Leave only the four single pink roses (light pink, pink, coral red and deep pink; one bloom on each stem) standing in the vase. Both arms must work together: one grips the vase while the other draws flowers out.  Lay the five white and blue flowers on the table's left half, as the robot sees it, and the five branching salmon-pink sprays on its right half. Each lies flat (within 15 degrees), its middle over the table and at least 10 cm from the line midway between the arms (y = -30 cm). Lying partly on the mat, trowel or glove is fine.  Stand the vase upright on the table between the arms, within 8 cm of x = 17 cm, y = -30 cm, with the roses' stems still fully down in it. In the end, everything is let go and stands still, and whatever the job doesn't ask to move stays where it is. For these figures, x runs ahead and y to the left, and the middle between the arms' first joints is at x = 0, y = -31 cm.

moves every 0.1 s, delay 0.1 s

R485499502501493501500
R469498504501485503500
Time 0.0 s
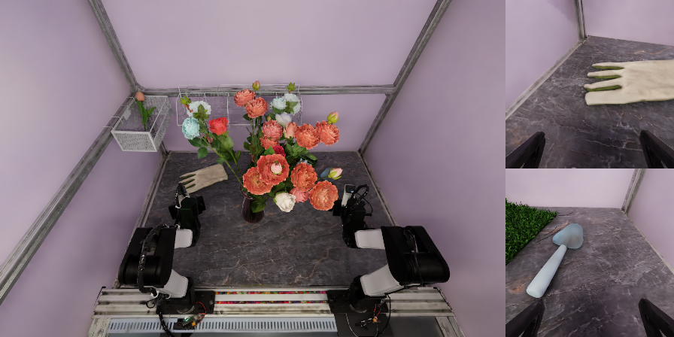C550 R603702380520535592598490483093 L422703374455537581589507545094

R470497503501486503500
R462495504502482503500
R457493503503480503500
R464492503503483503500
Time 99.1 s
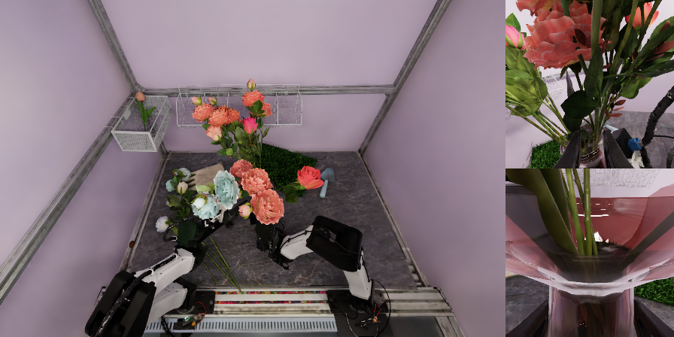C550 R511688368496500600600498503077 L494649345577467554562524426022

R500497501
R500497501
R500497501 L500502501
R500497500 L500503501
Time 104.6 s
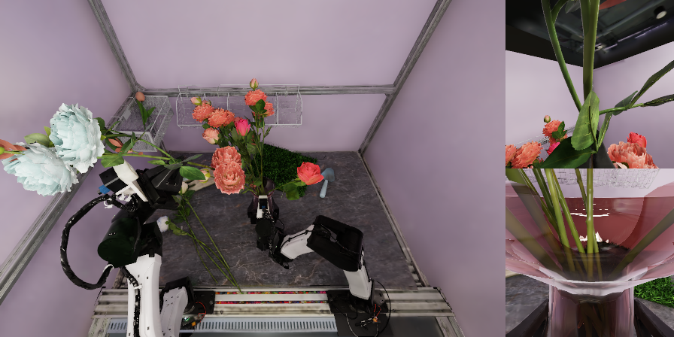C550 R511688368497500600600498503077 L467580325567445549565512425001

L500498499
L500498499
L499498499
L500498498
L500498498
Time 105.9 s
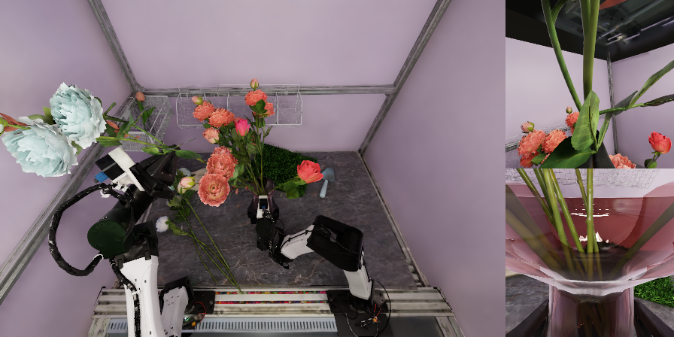C550 R511688368497500600600498503077 L459579334555452569580504440001

L466523541481479502500
L476520530485485502499
L478523526485487502500
L478525523485486503499
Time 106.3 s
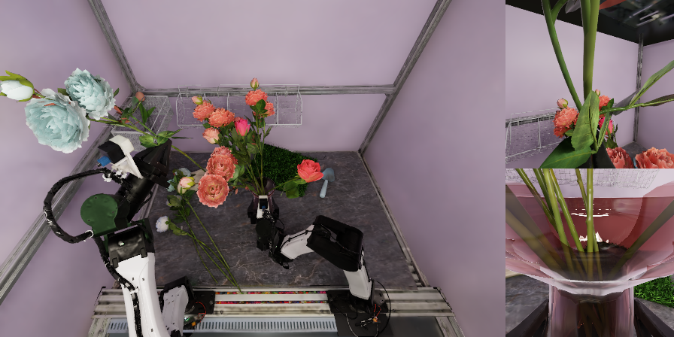C550 R511688368497500600600498503077 L450586345541466584589494454001

L481519517488489503499
L482524517487489504499
L482528517485489505499
L485524514488491505499
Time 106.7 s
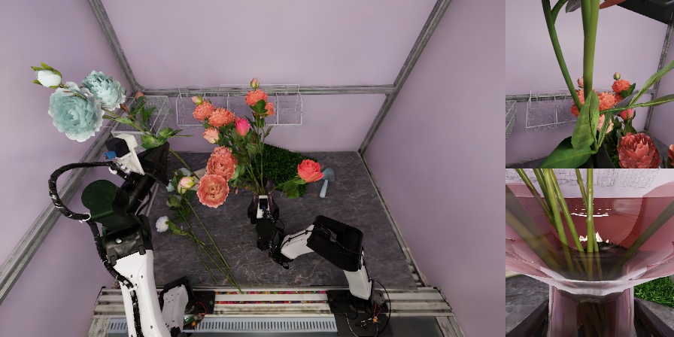C550 R511688368497500600600498503077 L444596351531481593594489467001

L486527513487492505499
L487530512486493506500
L490525510488494506499
L492527509487495506499
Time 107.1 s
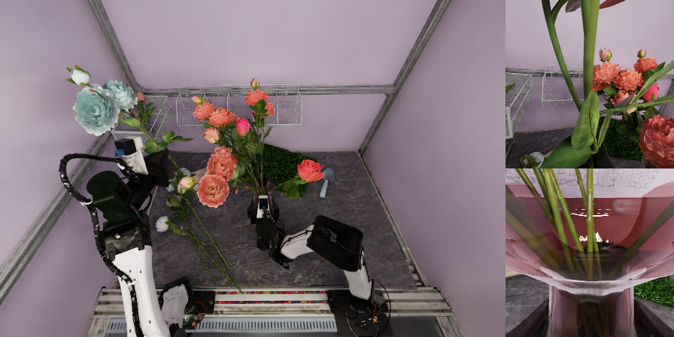C550 R511688368497500600600498503077 L438608356523499597596486478001

L493530509486495507500
L495526507488497507499
L495528507487497507499
L495529506487497507499
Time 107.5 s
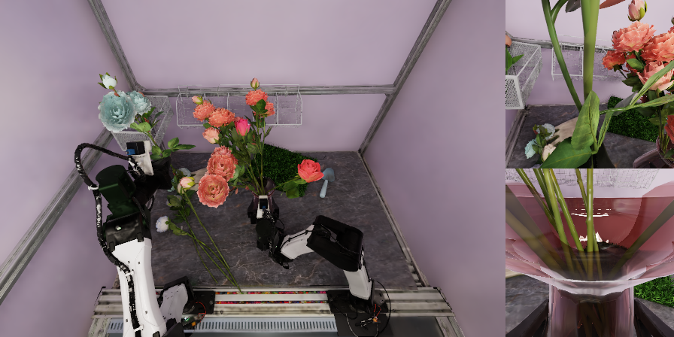C550 R511688368497500600600498503077 L435621359516519597598486487001

L497524505489498507499
L497526505488499507499
L497529506487499508499
L498525506488500507499
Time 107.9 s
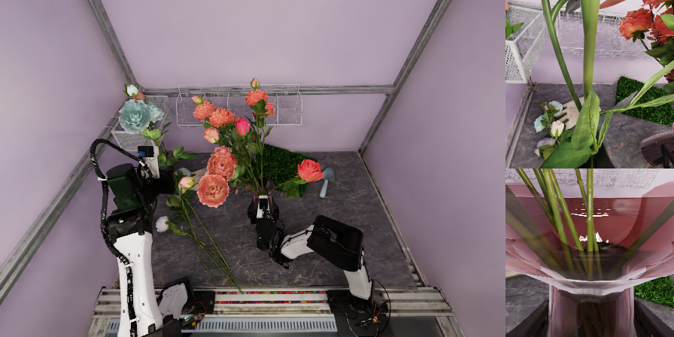C550 R511688368497500600600498503077 L433634360512537592599489492001

L498527506488500507499
L497528506487499508499
L499523505490500507499
L498527506488500507500
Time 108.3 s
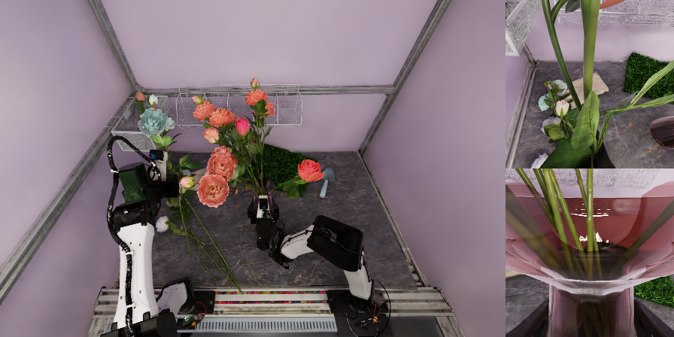C550 R511688368497500600600498503077 L433647361508554583600494495001

L497530506487499508500
L498526506489500507499
L498530506487500508499
L497533506486499509499
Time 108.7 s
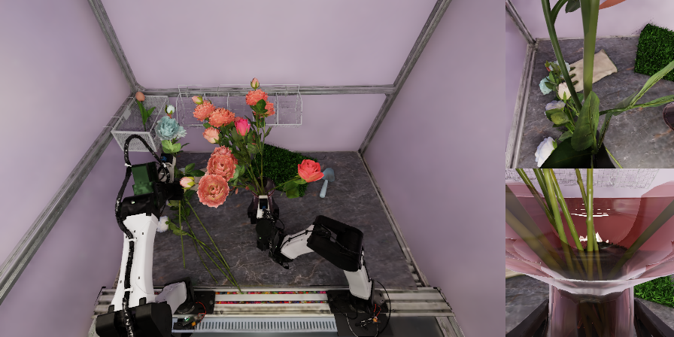C550 R511688368497500600600498503077 L432657361502568574600501496001

L499527506488499507499
L498531507487499508500
L496533507486498510500
L497526507489499508500
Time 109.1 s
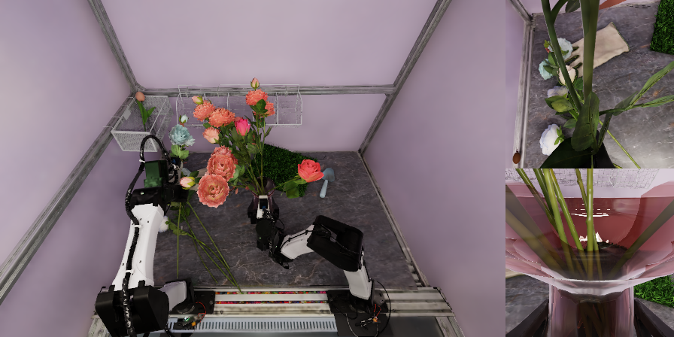C550 R511688368497500600600498503077 L432668361495579561599509496001

L497530507488498510500
L496532508487497512500
L497538511485497515500
L496542512484495516499
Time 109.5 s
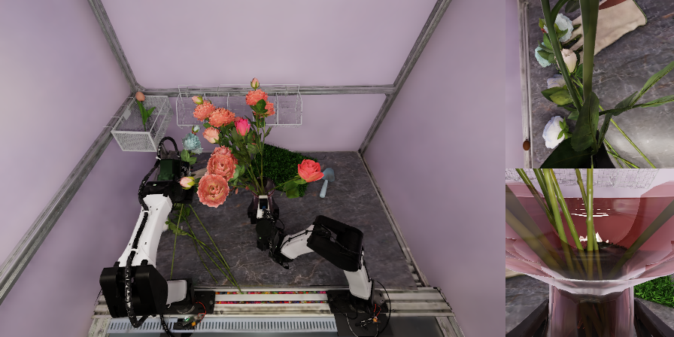C550 R511688368497500600600498503077 L432679362485587546598521493001

L494539513485494518499
L493535515488493519499
L494532518490493521499
L494529521493493522500
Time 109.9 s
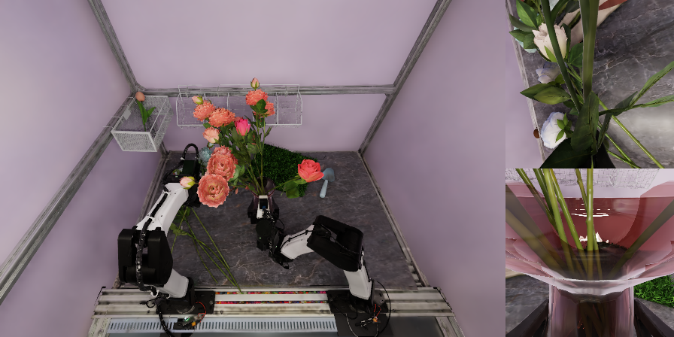C550 R511688368497500600600498503077 L431695364466590526592538488001

L496528524495493524499
L497529525496494525499
L498529525499494524500
L498529524501495522499
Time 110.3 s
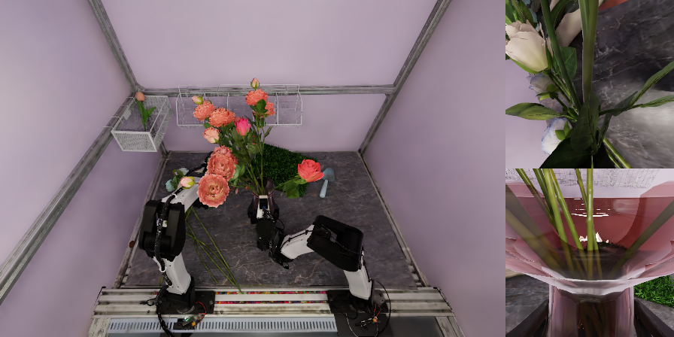C550 R511688368497500600600498503077 L431705368447583516581556482001

L498525520503496517500
L499523518505496512500
L502521513505496504500
L504520511505496498500
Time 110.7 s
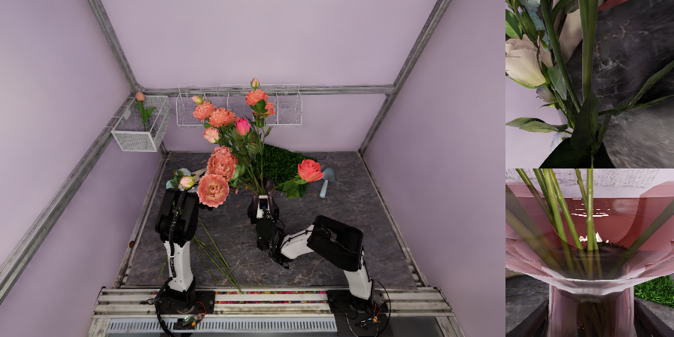C550 R511688368497500600600498503077 L430710372427567515564574479001

L506519510505496494522
L507519509505496493523
L507519508504496493516
L504512505503496495500
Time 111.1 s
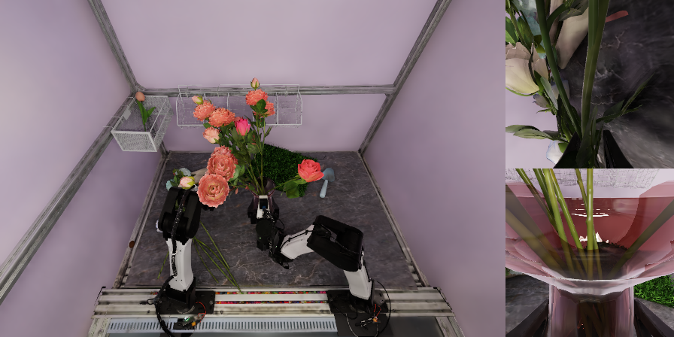C550 R511688368497500600600498503077 L431713374429569516566573482022

L502506503502497497500
L500502502502498498500
hold
L516484496
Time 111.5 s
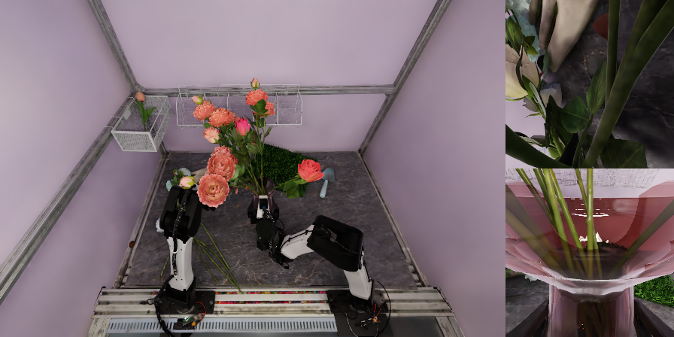C550 R511687368497500600600498503077 L431715375430570516568571485023

L533466491
L529468491
L519478488497501502500
L501491485495499503500
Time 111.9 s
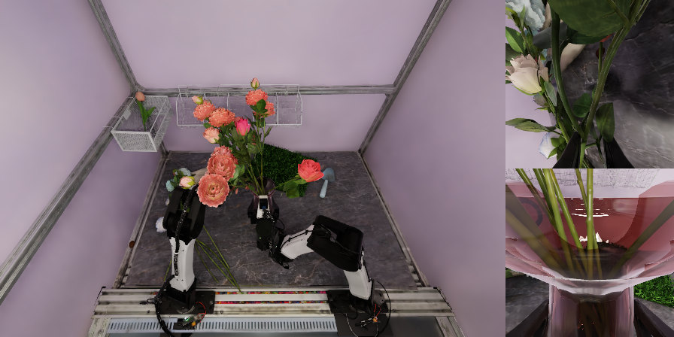C550 R511687368497500600600498503077 L442708376433571519570570488023

L493493487495499503500
L494493491497500503500
L495493493497500502500
L496493495
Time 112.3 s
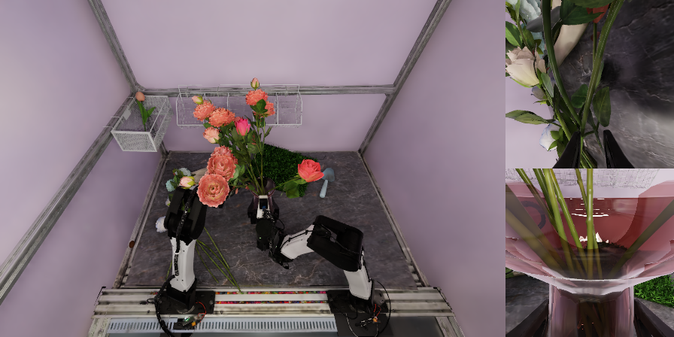C550 R511687368497500600600498503077 L441708374432571516570570486023

L497493497
L498494499
L499494501
L500494502
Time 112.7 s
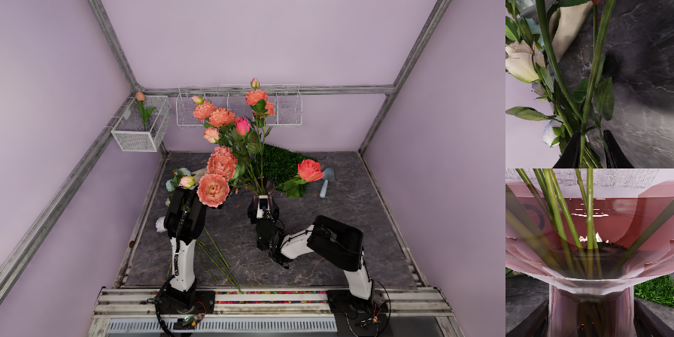C550 R511687368497500600600498503077 L440708372431571514569571484023

L500495502
L500496502
L500497502
L500498502
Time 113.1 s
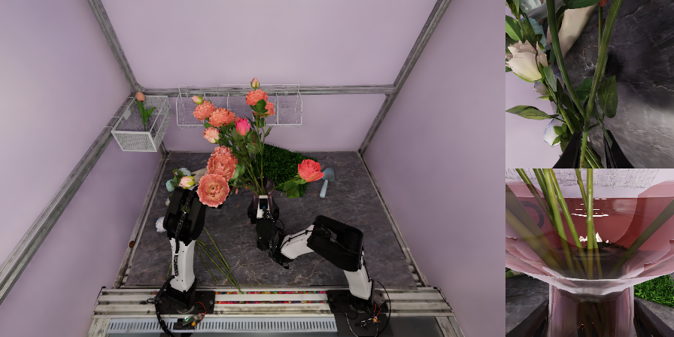C550 R511687368497500600600498503077 L440707372431571514569571485023

L500499502
hold
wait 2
R498493500500497500490 L501503502503505495500
R496486500500494500490 L503505504506508490500
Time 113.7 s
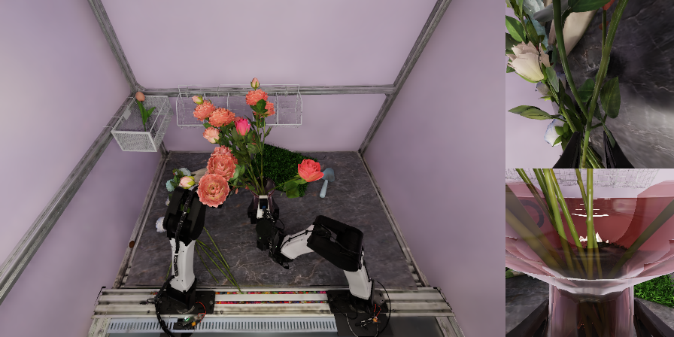C550 R511687368497500600600498503077 L440706373431571516569571485023

R493487499500487500490 L504508503508512485500
R491493498500482499490 L507511505508515481500
R491503497499476497490 L513514506508517479500
R489510497499473496490 L518514507508519479500
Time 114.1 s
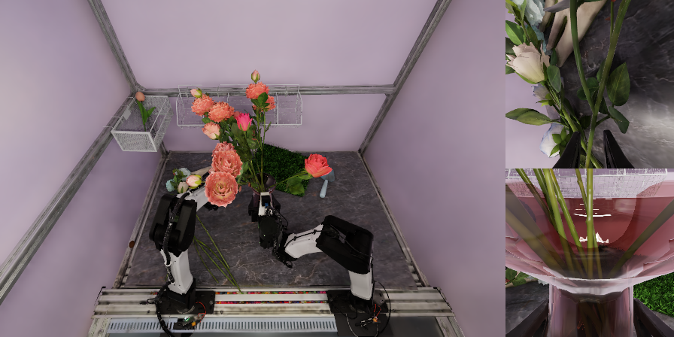C550 R511682368486498599599502514077 L438706371443577528576562483023

R488510495499471496490 L524512508508520478540
R487503494500471499490 L527510508509521478540
R487496492501470501490 L531507508509521478540
R487492491502470503490 L533505507510521478531
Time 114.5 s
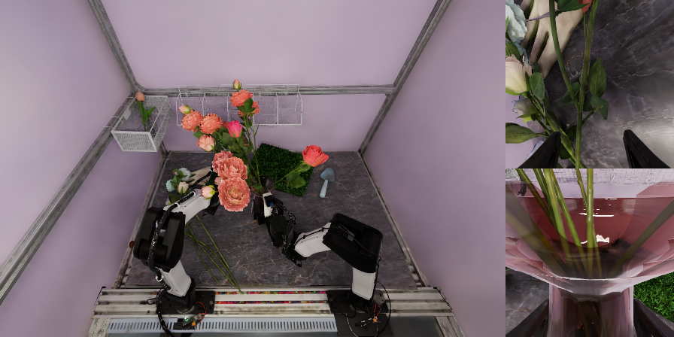C550 R510687369462504593593498538077 L442708370463583541583549475072

R488490491503470504490 L536503508510521478521
R488490490503471504490 L537502508511521478506
R489489489504471504490 L539500508511520478500
R489488487504470505490 L540498507512520478500
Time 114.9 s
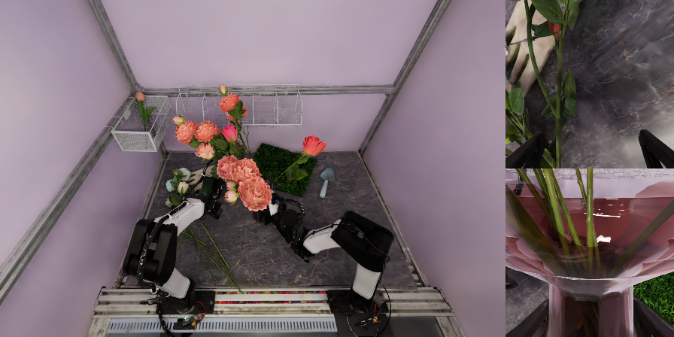C550 R510687369443506582582500557077 L449709370485584552587536465092

R489488486504469505490 L542495507512520478500
R489488485504469505490 L542492507513521477500
R490488483505469505490 L543489507513521477500
R490488482505469504490 L543487506513521477500
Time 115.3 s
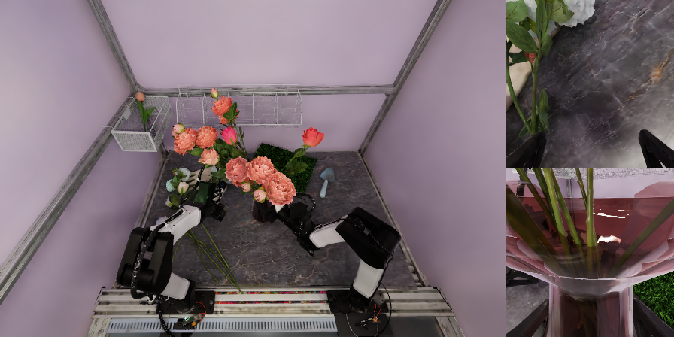C550 R510687370426506566567503574077 L458708371508580560586524456092

R490488482505469504490 L544485504513521477500
R491488483505469504490 L544483503513521477500
R491488486505469504490 L543481502513521477500
R490488488505469505490 L543479501514522477500
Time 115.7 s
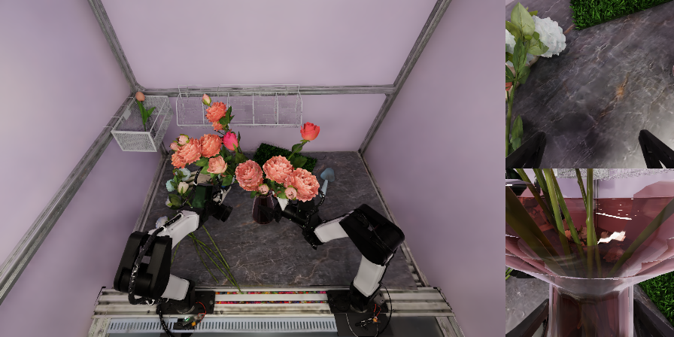C550 R511686367412505547547505588077 L468705372532571563583512445092

R490491490505469504490 L541477499514522476500
R491499490503469502490 L540476497514522476500
R493505488502470501490 L539476495513522477500
R495508488500470500490 L538476493512523477500
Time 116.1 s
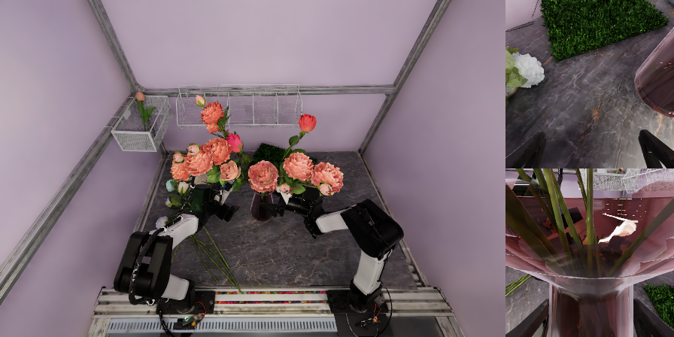C550 R510681368403499525525502597077 L477700372553556564575504434092

R496511490499473500490 L536478491511523477500
R497512493498476499490 L534482489510524478500
R497515496497483498490 L532484485510525478500
R498517499496488498490 L530483484510525479500
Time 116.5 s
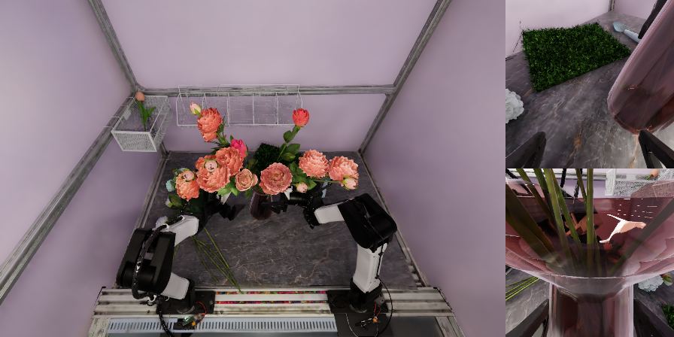C550 R509679366400497503503499600077 L485694371572539557563497422092

R498520500495492497490 L522486485508520484500
R498524502494495497490 L520487484509520486500
R499526503492497496490 L517489482508519487500
R499527504492498496490 L516494481507519488500
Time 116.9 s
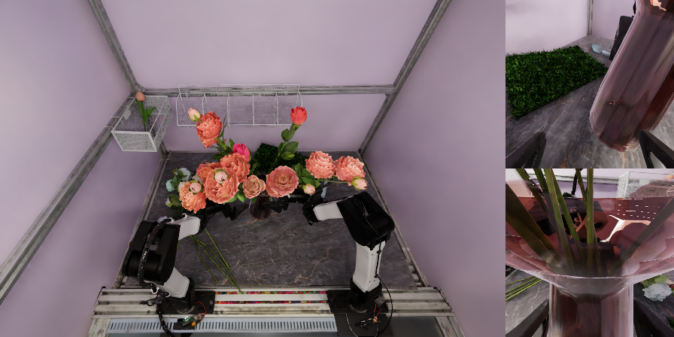C550 R509678366400496497498496600077 L490690370584524549551496414092

R499528505492499496490 L515497481506518489500
R499529506492499496490 L514497482506517491500
R499530506492500496490 L513499482506516492500
R499531506492500496490 L513500482506516492500
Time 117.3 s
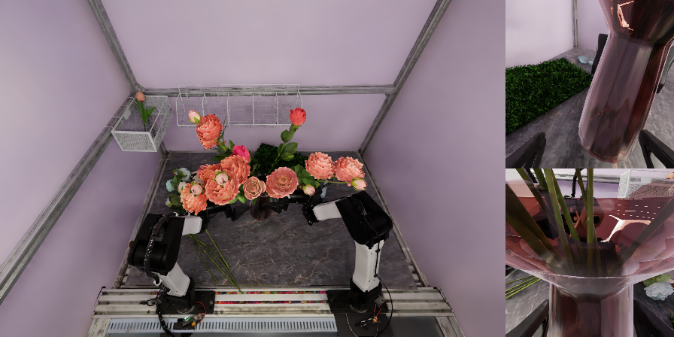C550 R509680366400496497497497600077 L494688368590516540541496409092

R499529505493500497490 L513501483505515493500
R499527505493500497490 L510502484504513495500
R499526504492500497490 L508501485503510496500
R499524504492500496490 L506501487503508497500
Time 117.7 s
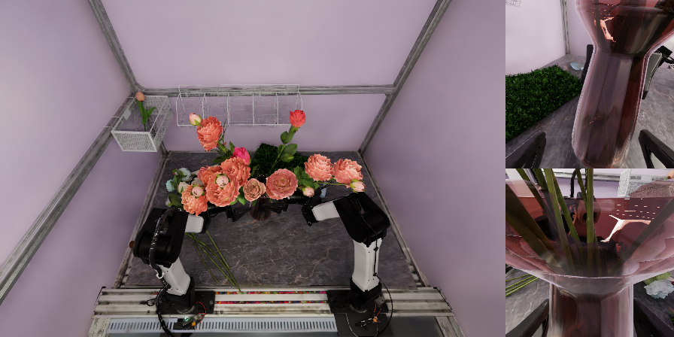C550 R508681366400496497497496600077 L495687367593510535535498407092

R499524504492500496490 L506504487502508498500
R499525504492500496490 L505506488501507499500
R499523504492500496490 L505508488500507499500
R500517503493500497490 L504507489500506499500
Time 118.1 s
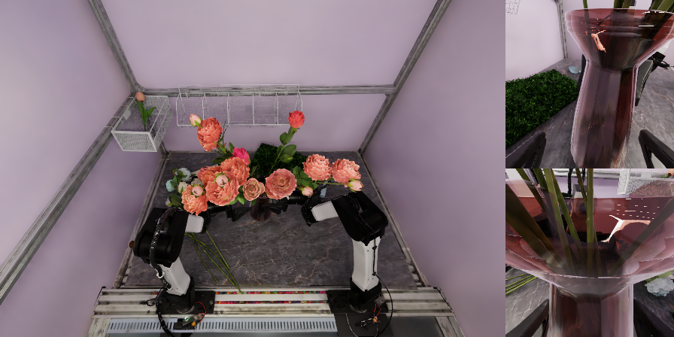C550 R508685367400497497497499600077 L496687366594509533533498406092

R500509501496500498490 L503504492500504499500
L502500495
R500498500 L502499498
L501500500
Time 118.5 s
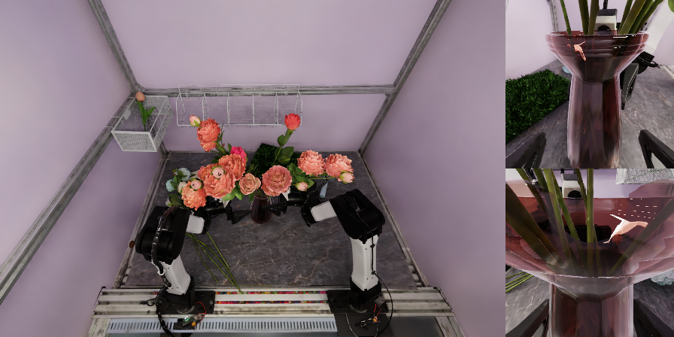C550 R508688367400499497497503600077 L496688364595508529529499404092

hold
hold
hold
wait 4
R500499499500500500518
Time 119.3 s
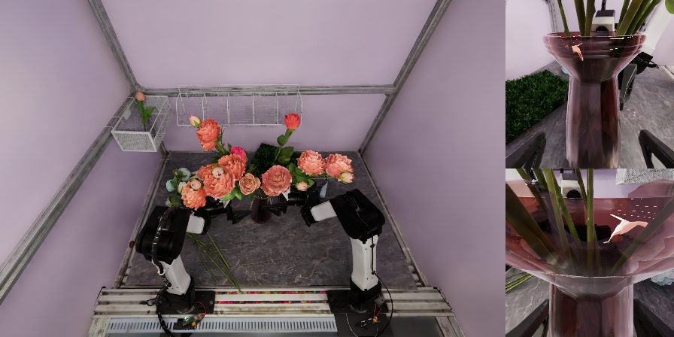C550 R508688367400499497497503600077 L496688364595508529529499404092

R500499499500500500518
R500499499500500500516
R501513496494500497500
R502528496488500495500
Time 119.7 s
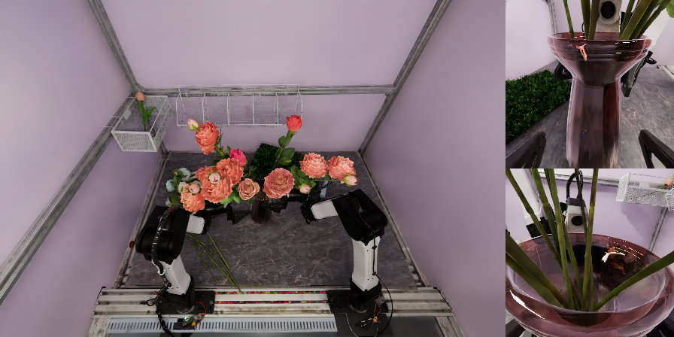C550 R508679368400494497498491600093 L496688364595508529529499404092

R501531496487500494500
R501529497488500494500
R500525499489500495500
R504518500492500496500
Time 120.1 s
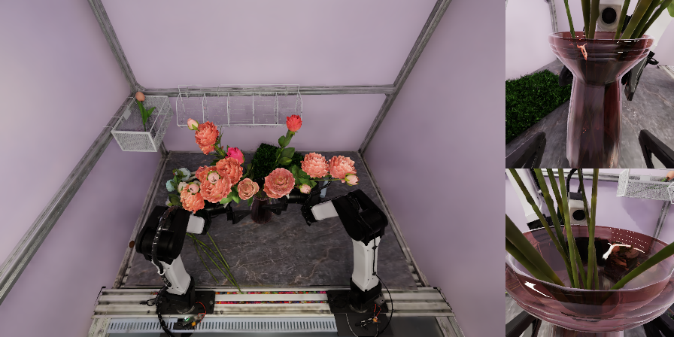C550 R508684367400497497497498600093 L496688364595508529529498404092

R509510500495500497500
R514502500 L515501501501500497500
R516496500 L529503501502500493500
R517491499 L536501504503500493500
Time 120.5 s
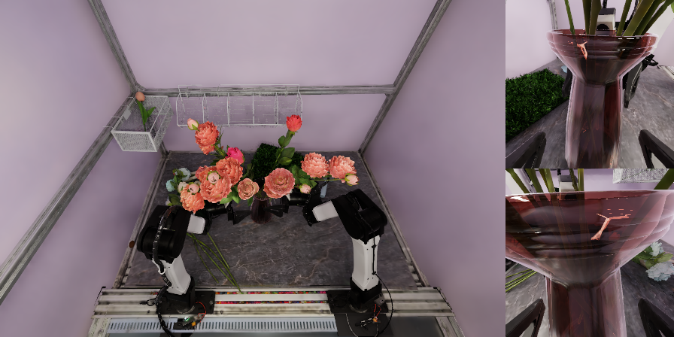C550 R512689368400500500500506600093 L501691363596508528528495404092

R517486497504498500500 L533493509505498494500
R518482497505498500500 L526482514508497495500
R519480496506497501500 L524481514508497496500
R521481496506497501500 L515486510506498497500
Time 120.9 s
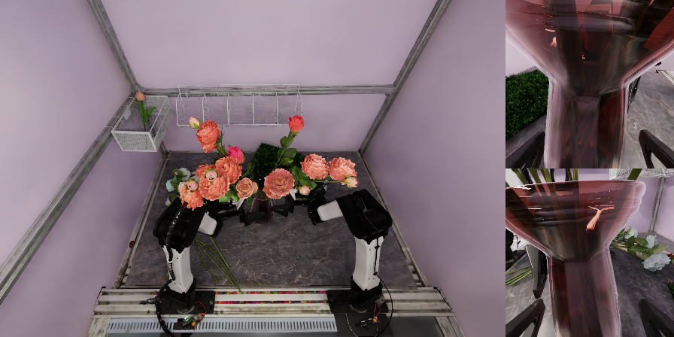C550 R518688369400501500500507600093 L511692365596504528528495404092

R522484495505497500500 L507490507505498498500
R522481493505499500460 L502491506504499499460
R520477492507500501460 L501491505504499499460
R514473489508502501460 L502491502504500499460
